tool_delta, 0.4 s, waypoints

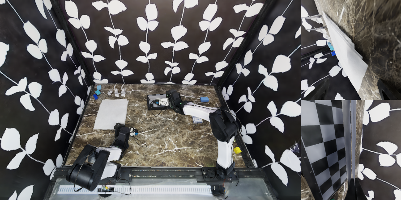R 150 773 627, -9 58 81, -4 -82 58, 1. L -204 841 406, -36 48 80, -2 85 -52, 78. Camera 885, 1 79 62, 100 -2 0

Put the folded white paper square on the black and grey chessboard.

R480502508495490499499 L500500500500500500501
